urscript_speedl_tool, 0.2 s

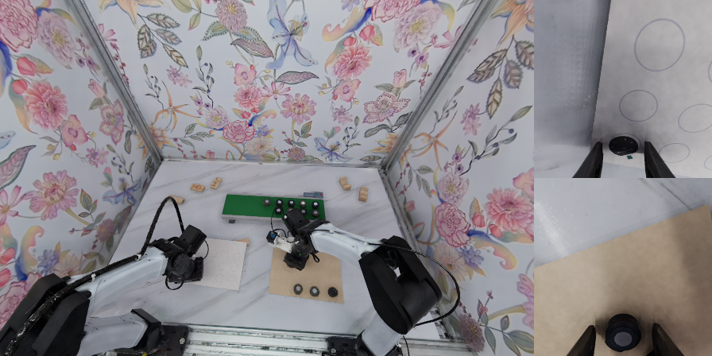R 86 788 299, -17 98 7, 43 1 90, 48. L -259 791 243, -1 100 10, 99 0 12, 37. Camera 809, -1 76 65, 100 1 0

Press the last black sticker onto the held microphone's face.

speedl(in_tool([0.002, 0.000, 0.002, 0.01, 0.00, 0.00]), a=5) # right
rq_move(124) # right
speedl(in_tool([0.000, 0.000, 0.000, 0.00, 0.00, 0.00]), a=5) # left
rq_move(155) # left
